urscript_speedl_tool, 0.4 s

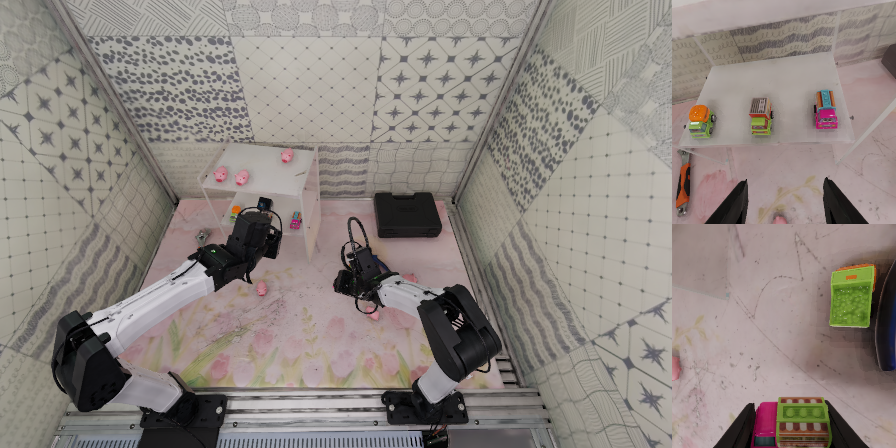R 26 845 444, -40 81 43, 88 47 -5, 47. L -185 648 502, 5 54 84, 97 16 -16, 54. Camera 903, 0 77 63, 100 -1 0

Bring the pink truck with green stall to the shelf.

speedl(in_tool([-0.011, -0.128, 0.111, 0.34, 0.39, -1.21]), a=5) # right
rq_move(155) # right
speedl(in_tool([-0.276, -0.001, 0.058, 0.17, -0.09, -0.15]), a=5) # left
rq_move(115) # left
